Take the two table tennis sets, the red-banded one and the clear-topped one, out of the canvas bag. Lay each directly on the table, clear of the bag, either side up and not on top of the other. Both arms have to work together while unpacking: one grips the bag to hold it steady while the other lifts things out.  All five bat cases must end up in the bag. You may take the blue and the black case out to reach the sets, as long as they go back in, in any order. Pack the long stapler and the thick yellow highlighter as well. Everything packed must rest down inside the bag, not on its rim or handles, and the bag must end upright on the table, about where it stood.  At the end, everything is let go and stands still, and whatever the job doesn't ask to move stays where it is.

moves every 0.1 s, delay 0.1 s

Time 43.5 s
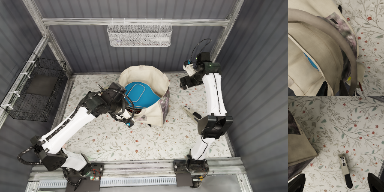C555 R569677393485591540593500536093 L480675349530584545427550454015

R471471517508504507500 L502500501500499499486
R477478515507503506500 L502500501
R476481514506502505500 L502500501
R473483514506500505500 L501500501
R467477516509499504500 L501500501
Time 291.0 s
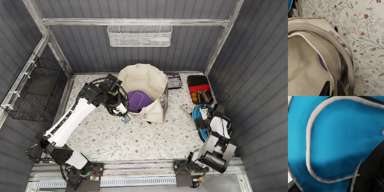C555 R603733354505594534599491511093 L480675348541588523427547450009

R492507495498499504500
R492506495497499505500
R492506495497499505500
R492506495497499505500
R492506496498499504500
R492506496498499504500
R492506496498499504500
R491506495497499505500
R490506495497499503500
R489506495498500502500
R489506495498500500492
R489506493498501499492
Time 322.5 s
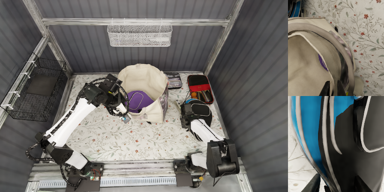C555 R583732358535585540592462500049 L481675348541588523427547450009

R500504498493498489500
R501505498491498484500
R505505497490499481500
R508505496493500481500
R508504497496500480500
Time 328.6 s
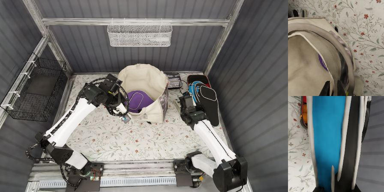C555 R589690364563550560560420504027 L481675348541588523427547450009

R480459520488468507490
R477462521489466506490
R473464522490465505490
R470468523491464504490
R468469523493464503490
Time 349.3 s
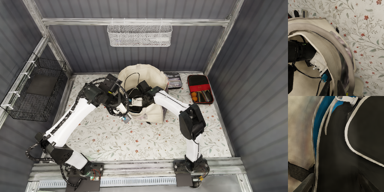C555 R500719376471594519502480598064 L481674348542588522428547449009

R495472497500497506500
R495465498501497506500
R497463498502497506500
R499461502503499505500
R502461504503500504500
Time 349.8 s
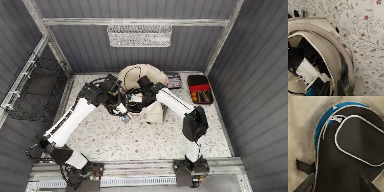C555 R498706377464591523502476597064 L481674348541588522428547449009

R506464511503506504500
R511468515502511503500
R516472520501517503500 L500500501501500500526
R519475524501522503500 L500500501501500500526
R522479526500525503500 L500501500500500500520
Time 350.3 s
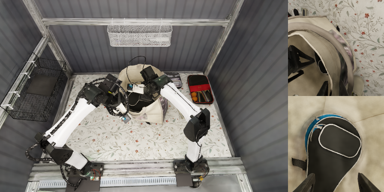C555 R500688383461586533513469594064 L480674349540588525427547450024

R523484527499526503500 L502502497
R524486528499527503500 L497491494497501499500
R525490528499527503500 L492480491497501499500
R526494527499527503500 L487473493496497497500
R528495526499527504500 L485474497495493496500
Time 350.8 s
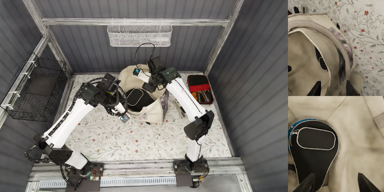C555 R509673392466580549543466584064 L478670348540587527428548451034

R530493525500527504500 L483485501492488495500
R532491525501527505500 L484491504490485494500
R534492524501527506500 L485493509489481492500
R536493523500527506500 L486492512489479490500
R525501518499520504500 L493495509491484491500
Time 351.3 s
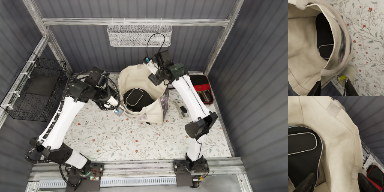C555 R521663398477575562569468565064 L470662351540586532441551438034

R527501517499519504500 L494497510491484491495
R530503516498520505500 L494497512490483491495
R527504515498517504500 L495497511491485492500
R533505515498518504500 L495498513491485492500
R535510512495517504500 L495499512491484491500
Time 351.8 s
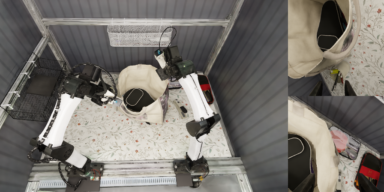C555 R533657402486572568584472547064 L464661357539585536460550424030

R535511511495516504500 L494499513492485491500
R537516509493515503500 L494500515492484491500
R536526506490513502500 L495500517491484491500
R534529503488511502500 L496500517492485491500
R530538500485508501500 L496502518491484491500
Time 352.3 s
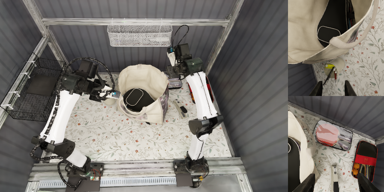C555 R548658403496575566592477531064 L460661362537585538480547414030

R525547497482506501500 L496504517491484491500
R520552496481504501500 L496503518492484491500
R517555495480502500500 L496505518491484491500
R515555494480500500500 L496505519492484491500
R513555493481499500500 L496505520492484491500
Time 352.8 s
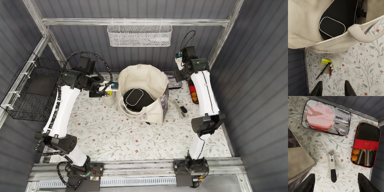C555 R560670400502586551595482527064 L455663369534586538501540408030

R511558493480498500500 L497506521492484491500
R510559492480498501500 L497506522492483491500
R509558493481497501500 L497507521492484491500
R508561492480497501500 L497508521492483492500
R507563492480496501500 L497509522492483492500
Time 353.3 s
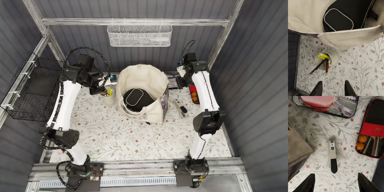C555 R565685395502595532595488530064 L451666376532587537522531408030

R506563492480496502500 L497510522492483492500
R506563493480496502500 L496513522492483493500
R506562493481497502500 L496514522492482493500
R505561493482497502500 L496514523493483493500
R503562493485497502500 L495515525493482494500
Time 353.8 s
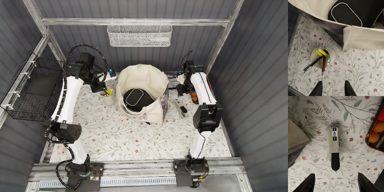C555 R569703391501599511594495534064 L449671382530589534541520411030

R502563495488497502500 L495517526493481494500
R501558497491498502500 L496516524494482495500
R501544500493498502500 L495521525493480495500
R500530502495499502500 L494525528492477495500
R500521501496499502500 L494531531491475496500
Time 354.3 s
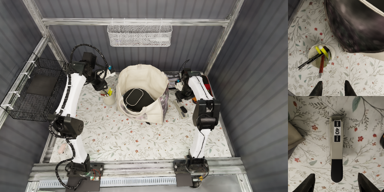C555 R570718389500600502593499536064 L447678389527591532560510421030

R499519498496499502500 L495535532490475497500
R500519497495499501500 L497537531492476498500
R500519496495499501500 L498537529493477499500
R500517496495500501500 L499536525494479500500
R500513496496500501500 L501537522494482501500
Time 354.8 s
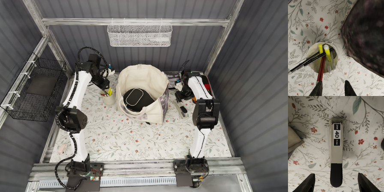C555 R570721390500600501593500536064 L445691398520594528580501439030

R500506498 L501537519494485501500
L502528513496489501500
L504524510496491500500
L504521509497493500500
L504522510497493501500
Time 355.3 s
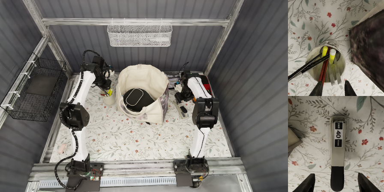C555 R570723389499600499593502536064 L443699403514595527588500452030

L504523509496494501500
L504522508496495501500
L504520507496495501500
L504518508497495500500
L504516508498496500500
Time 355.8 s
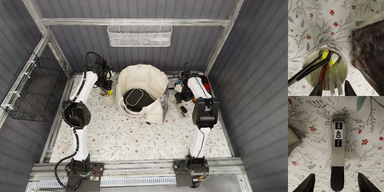C555 R570723389499600499593502536064 L444705405511596524591500458030

L504512508499497500500
L504510506
L504508505
L504508504
L504508504
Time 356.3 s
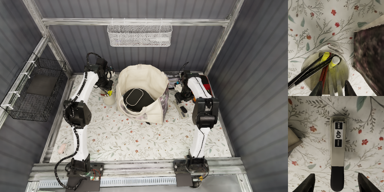C555 R570723389499600499593502536064 L444706406511596524592500460030

L504509504
L503507504
L502503503
L501499502
L500497501
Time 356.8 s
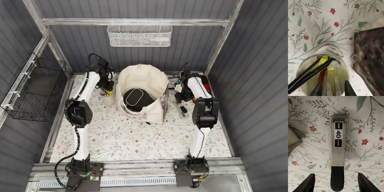C555 R570723389499600499593502536064 L445709407510597523592499460030

L500498500
L500498500
L500498500
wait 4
R501512500 L500501500500503501495
R501524500 L500503500501507501495
R502532501501501500495 L500505501501510502500
R502534506503501500495 L500507501501512502500
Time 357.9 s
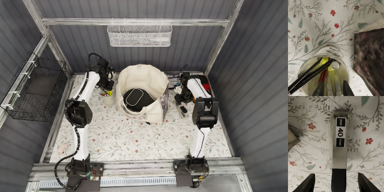C555 R570728387499600496593503536063 L445708407511597524591500459025

R502528511504501500494 L500510499500513502500
R501524513504501500500 L500512499500513502500
R501522512504501500495 L500513498500513502495
R501522509 L500512499500513502495
R501517507 L501510499500514502495
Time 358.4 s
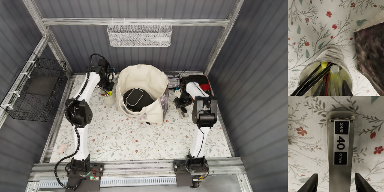C555 R570737387499600497593502536055 L445711408511597524585504447022

R501511508 L501509500501514501500
R500506507502501500476 L500509499500511501500
R500505506501501500476 L500508498499507500500
R500505505501501500488 L500505497499504499500
R500505504 L500505497499503499500
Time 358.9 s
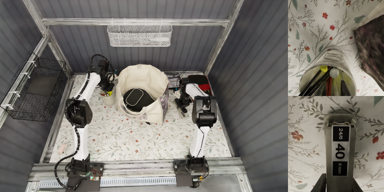C555 R570739388499600498593502536031 L445712409511596524578507438019

R500504504 L500505497498502499500
R500502503 L500505496498502499500
R500501501500500500469 L501503497
R500500501500500500469 L501503497
R500500500500500500477 L501501498
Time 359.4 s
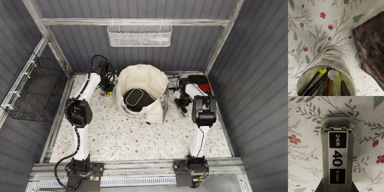C555 R570741389499600499593502535023 L446713408512597523576506436019

R500499500500500500477 L500501498
R500500500500500500477
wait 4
R500492500
R500485500
R500474501
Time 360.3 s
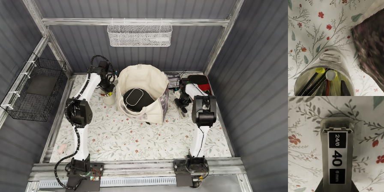C555 R570741388499600498594502535024 L446714408512597523576505435019

R500466501
R500465502
R500467499
R500468497
R500468497
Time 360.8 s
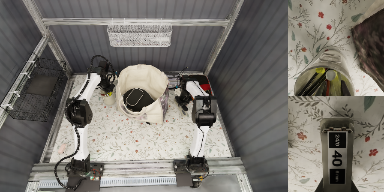C555 R570735389499600497594502535024 L446714408512597523576505435019

R500469499
R500470499
R500471499
R500470500503500500490
R500470500503500500490
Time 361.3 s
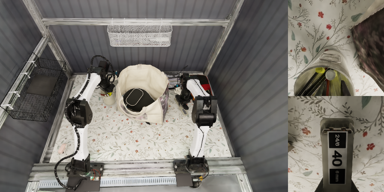C555 R570731389499600495594503535024 L446714408512597522576505435019

R500472500504500500490
R500476500504500500490
R500479499503500500490
R500479499504500500490
R500479500504500500490
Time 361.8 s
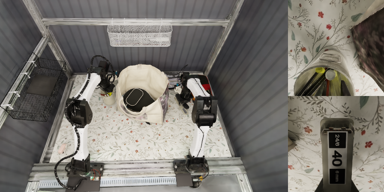C555 R570729389499600495594503535023 L446714408512597522576505435019

R500479501504500500490
R500479501504500500490
R500482502504500500490
R500490500
R500498499
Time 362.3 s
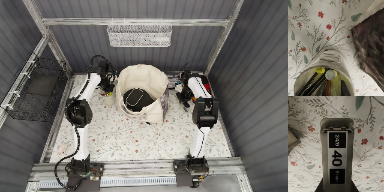C555 R570723389499600498594502535023 L446714408512597522576505435019

R500503499
R500504500
R500504500
R500504500
R500504500
R500504500
R500504500
R500504500
R500504500
R499489503504495499490 L499499501
R497474507508491499490 L499499501
R497467508510489499490 L499499502
R497453511515487498490 L499499503
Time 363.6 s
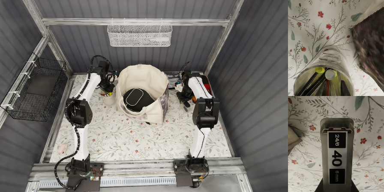C555 R570722389499600499593501538023 L446714407512597522576505435019

R496443512517485498490 L498499504
R496444510516485498490 L498499504
R494444510516484498490 L498499504
R493447509516483497490 L498500504
R493452507514484497490 L498500504
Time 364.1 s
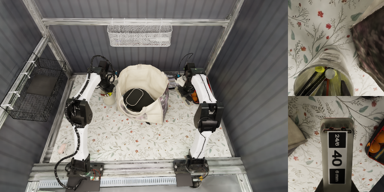C555 R570706393498599515587494549023 L446713407512597522576505435019

R491448508516483497490 L498500504
R489444509518482497490 L498501504
R490449508517484497490 L499502503
R487446508518483497490 L500504501
R484445508518482497490 L500505500
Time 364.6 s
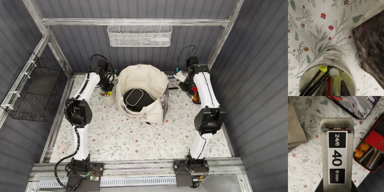C555 R568692396497596528577484562023 L445712408512596524576506435019

R485450508517484498490 L501506500
R483447508518483498490 L501506500
R482445507519482498490 L500506500
R483449507518484498490 L500505500
R478449507519482498490 L500502500
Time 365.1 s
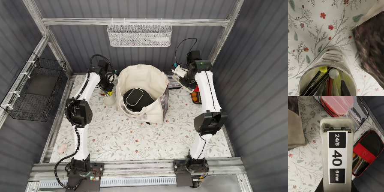C555 R564677398494591541565472571023 L445713408512597523576506435019

R474448505520480498490
R469447504521477497490
R466445503523475497490
R464447501523475496490
R462448501524474496490
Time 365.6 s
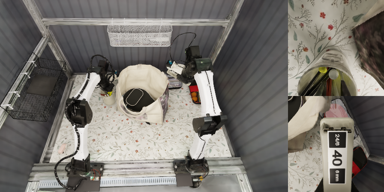C555 R555666398486585551546460579023 L445713408512597523576506435019

R460448502524474497490
R458449502525473498490
R456452502524473499490
R453456500523473499490
R450460498522472500490
